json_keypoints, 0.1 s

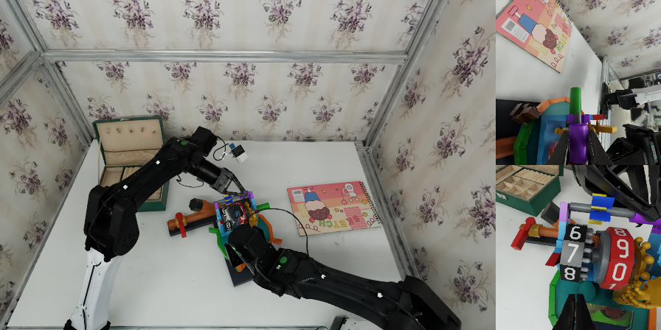R 255 -40 140, 72 38 -59, 47 -88 0, 0. L 370 -58 174, -27 -84 -46, -61 -22 76, 17. Camera -113 -62 867, 65 -1 -76, 0 -100 2
{"right": {"points": [169.4, -85.8, 210.5, 250.7, -31.5, 140.2, 260.1, -49.1, 140.3]}, "left": {"points": [403.4, 42.6, 230.0, 359.2, -62.4, 188.1, 381.6, -54.4, 160.4]}}

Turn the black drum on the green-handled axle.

{"right": {"points": [175.8, -78.7, 225.8, 263.2, -19.3, 168.1, 272.2, -37.1, 166.9]}, "left": {"points": [403.4, 42.7, 230.0, 364.4, -60.5, 181.8, 376.6, -56.1, 166.6]}}
